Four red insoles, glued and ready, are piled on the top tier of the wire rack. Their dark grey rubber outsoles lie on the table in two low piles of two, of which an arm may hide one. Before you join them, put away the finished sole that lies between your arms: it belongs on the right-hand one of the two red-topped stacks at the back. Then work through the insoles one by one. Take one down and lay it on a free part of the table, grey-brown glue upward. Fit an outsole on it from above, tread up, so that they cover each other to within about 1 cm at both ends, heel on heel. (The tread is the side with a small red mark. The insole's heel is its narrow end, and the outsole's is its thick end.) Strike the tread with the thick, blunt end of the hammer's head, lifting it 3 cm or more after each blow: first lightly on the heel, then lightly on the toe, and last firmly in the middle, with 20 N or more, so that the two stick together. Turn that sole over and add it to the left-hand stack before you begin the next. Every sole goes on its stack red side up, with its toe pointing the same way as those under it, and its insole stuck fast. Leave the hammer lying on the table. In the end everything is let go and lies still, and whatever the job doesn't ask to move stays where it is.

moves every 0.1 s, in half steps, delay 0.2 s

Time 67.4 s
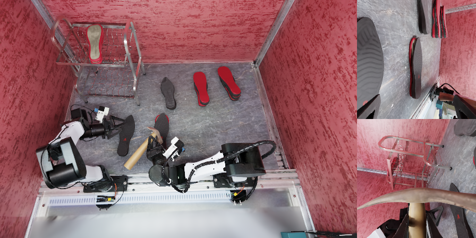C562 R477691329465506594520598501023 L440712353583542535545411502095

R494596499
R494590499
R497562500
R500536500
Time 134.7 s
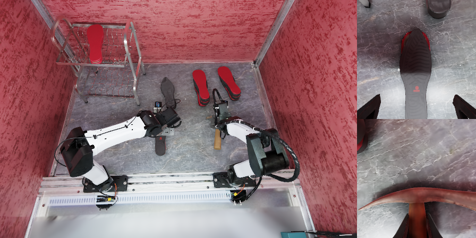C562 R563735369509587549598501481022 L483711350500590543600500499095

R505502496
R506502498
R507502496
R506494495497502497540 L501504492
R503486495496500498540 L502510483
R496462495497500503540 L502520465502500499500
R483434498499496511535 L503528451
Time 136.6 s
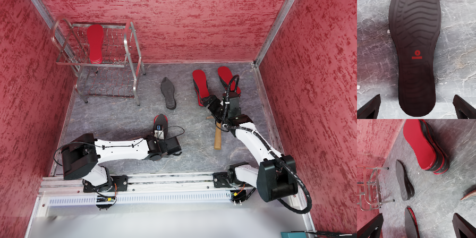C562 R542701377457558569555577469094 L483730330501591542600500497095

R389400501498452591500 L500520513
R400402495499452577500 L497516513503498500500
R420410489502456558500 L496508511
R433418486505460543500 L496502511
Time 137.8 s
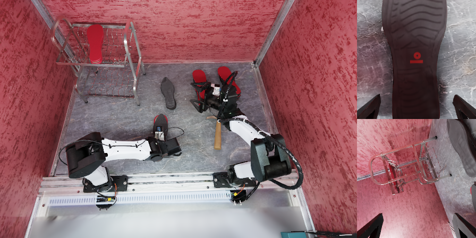C562 R521684383420520556502595469094 L483735332501591542600500499095

R487490485503486503500
R491498486500490503500
R495502491
R497502497
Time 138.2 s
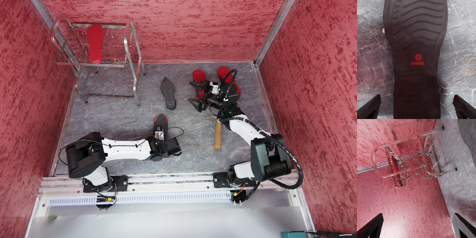C562 R519681382416516551501596472094 L483735332501590543600500499095

hold
R501504502
R501504502
hold
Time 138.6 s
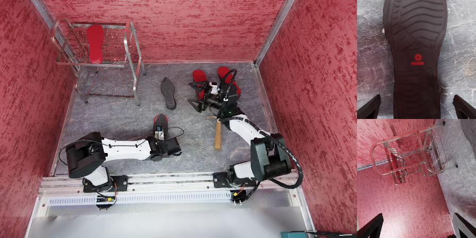C562 R518680381414515549501596472094 L483735332501590543600500498095

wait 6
L499500498500500500460
L500500500500500500460
L499500498500500500460
L500500500500500500479
L500500500500500500484
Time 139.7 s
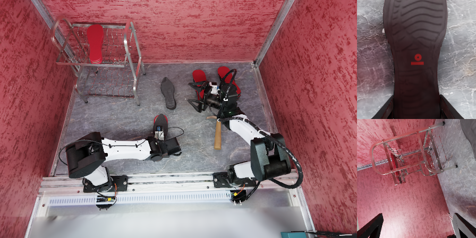C562 R518680381414515549501596472094 L483735332501590543600500498054

L502500499500500500486
L502500499500500500486
L500500500500500500486
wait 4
L499482496
L498464494497500500490
L516418507492490475490
L539374519486480449490
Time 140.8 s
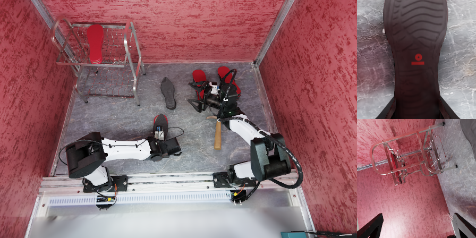C562 R518680381414515549501596472094 L483735332500590543600501498050

L554348543487470419490
L560346556489464402490
L553364560488464398490
L557376562488468392490
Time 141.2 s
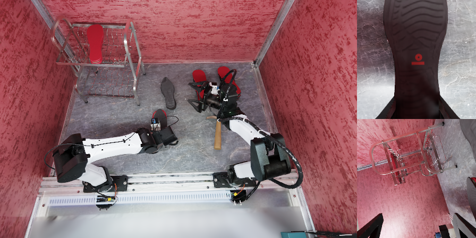C562 R518681381414515549501596471094 L485720336515591539598480510050

L562372565493474386490
L562364568499480381490
L562350571508488379490
L560334575517492377490
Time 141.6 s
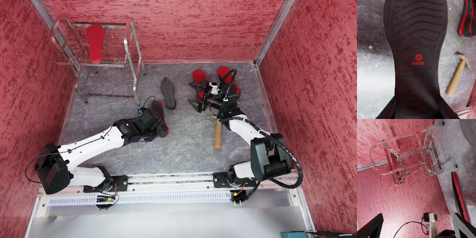C562 R518681381414515549501596471094 L487707346544580540575442532050

L555332572525500383490
L548330567531504391490
L543342558535510408490
L538356549535512421490
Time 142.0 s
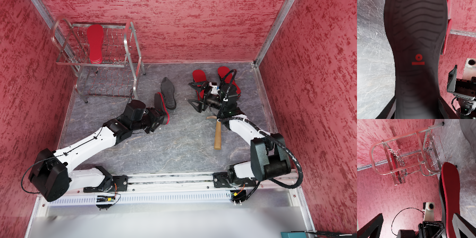C562 R518681381414515549501596471095 L490697358569554548536416541050

L534386534531514440490
L526410522525514455490
L522418508524512467490
L518422500524512475490
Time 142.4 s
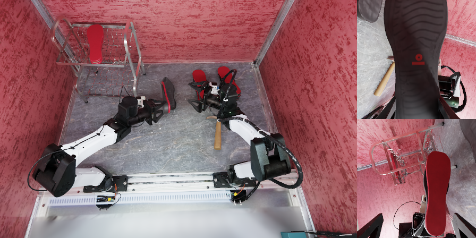C562 R518681381414515549501596471095 L493689367580530552510408537050

L516428497523510478490
L515432496521510482490
L513434497521510482490
L513438497520510483490
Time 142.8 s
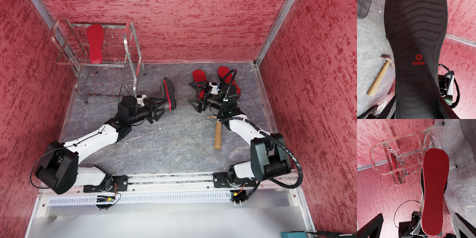C562 R518681381414515549501596471095 L494687368582525552505407536050

L512440498520508483490
L508446501518504487490
L504456502515502490490
L503466503512500493490
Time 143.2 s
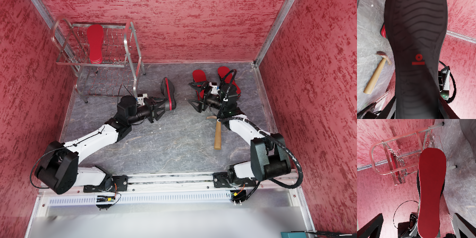C562 R518681381414515549501596471095 L495684367584520550503406533050

L501474502509500495490
L500480503506500498490
L498488501
L498490501
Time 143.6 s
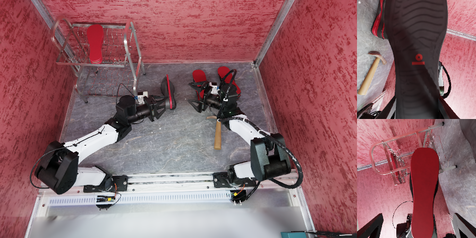C562 R518681381414515549501596471095 L495680367585515550500404528050

L498490501
L500492500
hold
hold
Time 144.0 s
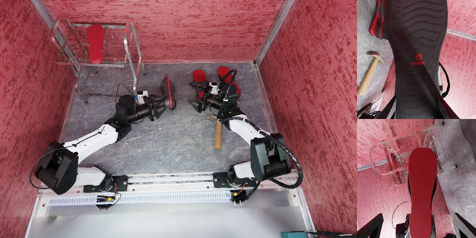C562 R518681381414515549501596471095 L495679368585514550500404527050

L500508500
L500508500
L500508500
L500508500
L500506500
L500506500
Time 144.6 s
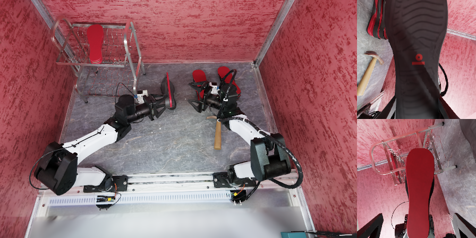C562 R518681381414515549501596471095 L495678368585513550499404527050

L500504500
hold
hold
hold
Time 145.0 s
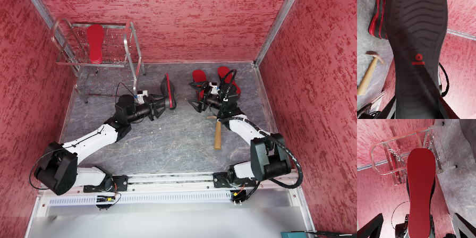C562 R518681381414515549501596471095 L495679368585514550500404527049

R486498496
R471498490499502498500
R446496482
R434492480
R434492487498506501500
R443490498498508501500
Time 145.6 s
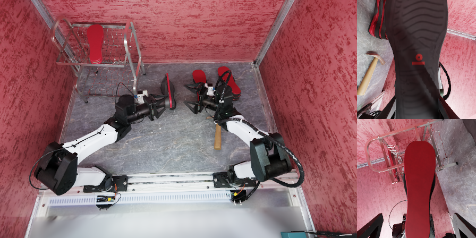C562 R512681378413516547502596471095 L495679368585514550500404527049

R453490513500510503500
R457486523501510502500
R461478525505508503500
R462470524507506505500
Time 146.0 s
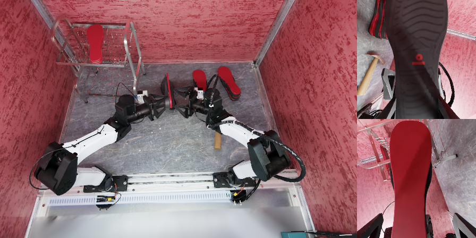C562 R501684375414520546504594467095 L495679368585514550500404527049

R468472521507506505500
R470474520505504503500
R480474517505504503500
R489472515507502505500
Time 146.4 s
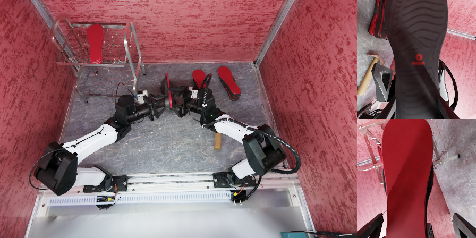C562 R495685376414520547504594467095 L495679368585514550500404527049

R496474511507502505500
R496474511507502505500
R498474510505502503500
R496476508505502503500
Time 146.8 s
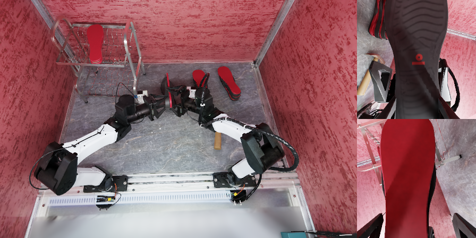C562 R494684377414520548504594467095 L495679368585514550500404527049

R496478508
R498486504
R498492501
hold
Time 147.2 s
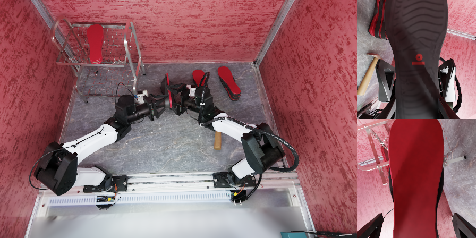C562 R494682378415518549502595469095 L495679368585514550500404527049

hold
R500498500500500500460
R499500498500500500460
R499500498500500500460
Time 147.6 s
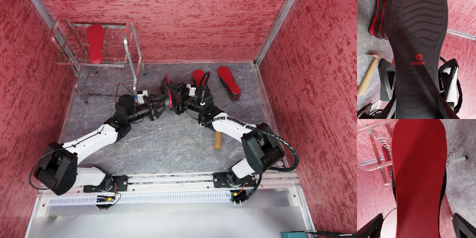C562 R494681378415518549502595469085 L495679368585514550500404527049

R500498500500500500469
R500498500500500500471
R500498500500500500472
R500498500500500500472
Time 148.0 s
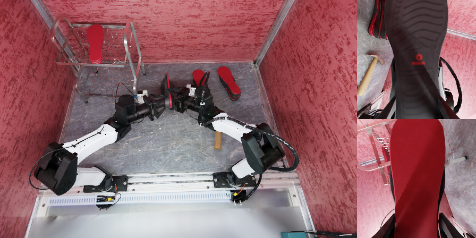C562 R494682378415518549502595469057 L495678368585514550500404527049

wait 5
L500502500499500498540
L500502500499500498540
L500504500500500500534
R500492500 L500506500497500500509
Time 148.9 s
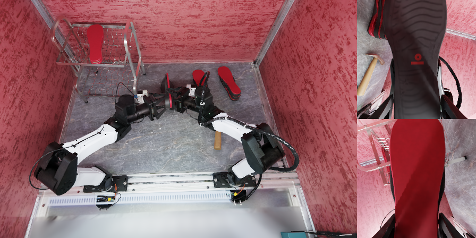C562 R494682378415519549502595468057 L495678368585513550500404526074

R500492500 L499508498
R500490500 L499508498
R500492500 L499508498
R500492500 L499508498
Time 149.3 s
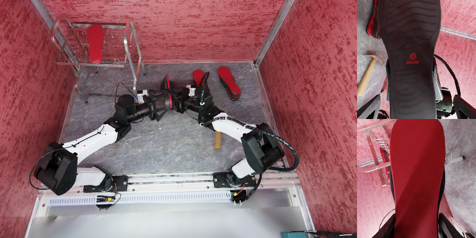C562 R494683378415519549503595467057 L495678368585513550499403526094

R500492500 L480508498
R500492500 L462508495
R522502505506500495490 L424514488498498507500
R543512508507502489490 L398518478497496513500
R578536528515508456490 L380494478512484537500
R607562546524514425490 L378474482526472556500
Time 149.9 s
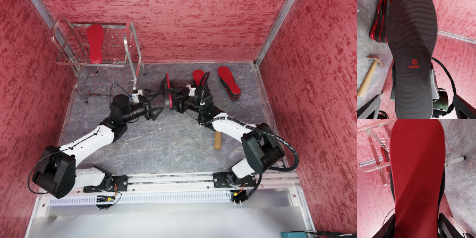C562 R494682379415519550503595469057 L488677369584513553498403526094

R613574557523510403490 L382462487531468578500
R608574561522506393490 L384454498532462591500
R607576559514496386490 L379464508525462602500
R607594556504490380490 L375482506516460609500
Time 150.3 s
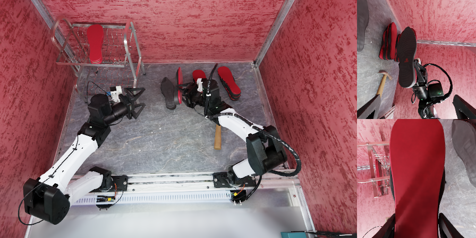C562 R508685388427534560528594480057 L469666367572518567516402509094

R610612551491482377490 L370490504507464617500
R616616542483476376490 L371488501499468621500
R613606536475466380490 L370484507492472624500
R612596534470462387490 L370488510485476625500
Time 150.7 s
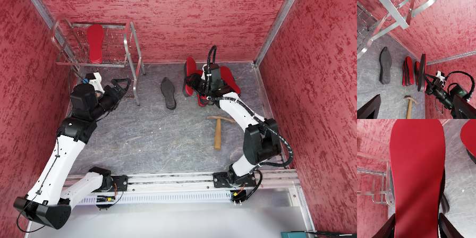C562 R521689402451559564571570491057 L452653370545532584558418500094

R600582536468460399490 L368486527476480621500
R593576537467460410490 L369478539473484617500
R574582529471468431490 L383482569472488597500
R560588525475474448490 L403492589470492577500
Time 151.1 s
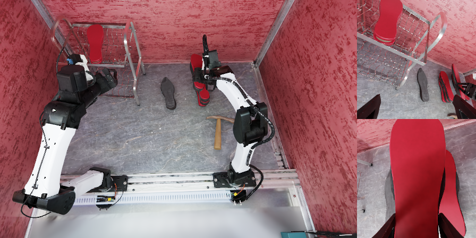C562 R534695416477579557596527501057 L434642376511546588591460509095

R545602494475484464490 L429510590474496550500
R533606477475490476490 L451518585479500531500
R524592469479496484490 L471520556483502517500
R520582471481498490490 L481510537488502510500
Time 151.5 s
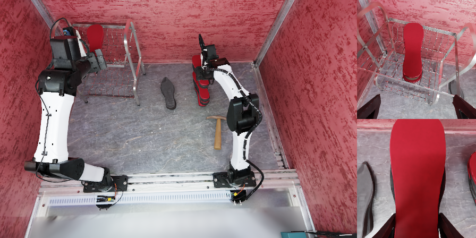C562 R540704424490585552599505512057 L420636392489552585598493517095

R520574468479500491490 L492510515492502506500
R519574461477500491490 L496512501493502504500
R519566463478500492490 L496516495491502502500
R519558466478500492490 L496516495491502502500
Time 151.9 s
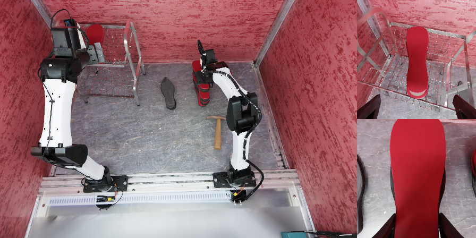C562 R542710422492587549599502513057 L417636399487554583598498517095

R517550470481500493490 L496516495491500502500
R515546472482500494490 L496516495491500502500
R515546472482500494490 L497514497493500504500
R515546472482500494490 L497510500
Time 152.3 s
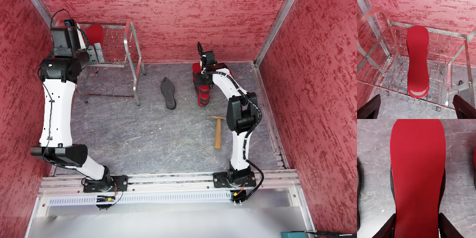C562 R542712421492588547599502514057 L416637399486555583598499517095

R515544474482500494490 L498508501
R513536478485502494490
R510520484490502498490
R505506491
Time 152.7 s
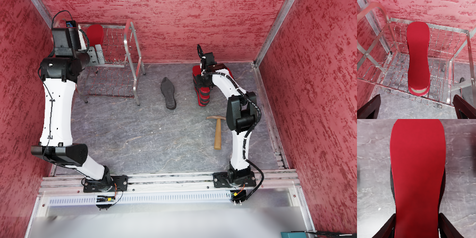C562 R543716419493590543599501514057 L416638399486557581599500517095

R504500492
R502498493
R502498493
R502498493
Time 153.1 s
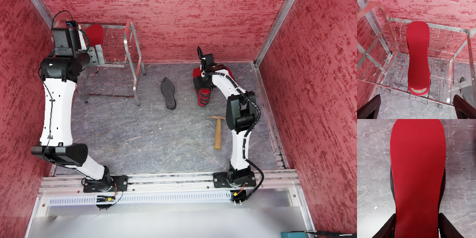C562 R544718418494591541599500513057 L416639399486557581599500517095

R502498493
R502498493
R502498493
R502498493
R502498493
R502498493
R502496496
R500496497
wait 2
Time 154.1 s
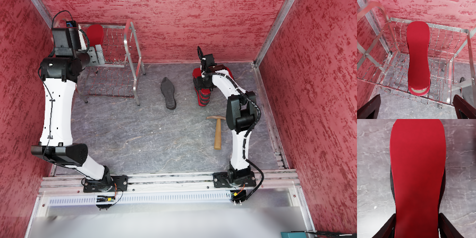C562 R544718418494591541599500513057 L416639399486557581599500517095

hold
R500496500500500500539 L499502511
R500496500500500500539 L498504520502500499500
R498480504500500500530 L496514539504498499500
R494460518507500502500 L494520555
R486418530514502507500 L492526562504496499500
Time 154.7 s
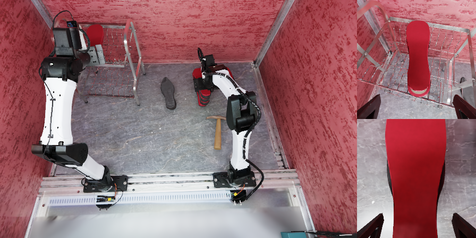C562 R545719415496593537599500513094 L416640400486557581599500517095

R480390538519506513500 L491534565
R453384513527518535500 L493536558
R432392481532528557500 L493530548504496499500
R409412454529534578500 L493526535504496499500
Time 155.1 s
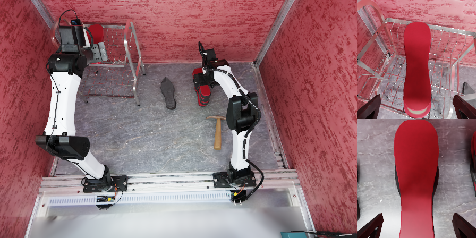C562 R544709417494591540599502510094 L416644409485557581598500518095

R389416460532536591500 L492528528
R373418473531532602500 L491530526
R371420477527528608500 L491536523
R371414477520522611500 L493532519
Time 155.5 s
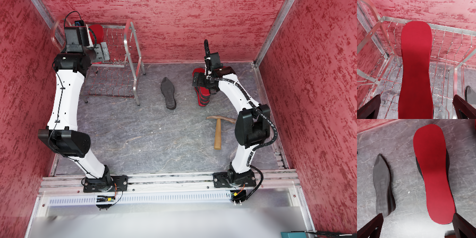C562 R536698405476583550595531493094 L415649413485556581598500518095

R372402474517516614500 L494528515499498498500
R369394468511506616500 L496514511
R371390462505500615500 L496508508
R377392459499490608500 L495508507
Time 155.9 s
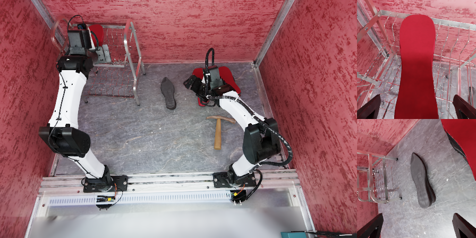C562 R521693395449564558568571480094 L415653415484557581598500519095

R385394456495484600500 L497508505
R400402461497482586500 L497508505
R414410463498480575500 L497510505
R434420471502482556500 L498510504
